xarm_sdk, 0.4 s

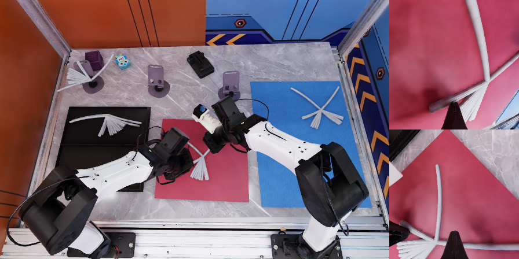R 329 -12 51, 16 50 -85, 74 -63 -23, 0. L 244 47 23, 15 -41 -90, 35 -83 44, 0. Camera 18 4 863, 40 3 -92, 1 -100 -2
right.set_servo_cartesian([329.4, -11.9, 51.4, -164.9, -28.1, 42.5])
right.set_gripper_position(0)
left.set_servo_cartesian([244.1, 47.2, 22.6, 154.0, 1.5, 22.5])
left.set_gripper_position(0)

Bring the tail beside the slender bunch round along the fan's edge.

right.set_servo_cartesian([334.5, -0.4, 38.6, -163.9, -29.2, 43.5])
left.set_servo_cartesian([242.3, 49.1, 20.7, 154.8, 1.5, 23.0])
